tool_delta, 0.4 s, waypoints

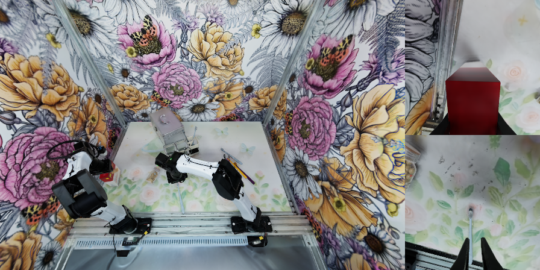R -135 815 363, -6 99 12, 95 2 32, 18. L -535 786 402, -4 97 23, 98 -1 22, 41. Camera 902, 0 76 65, 100 0 0

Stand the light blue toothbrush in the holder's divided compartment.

R478494506496483503499 L500500500500500500497
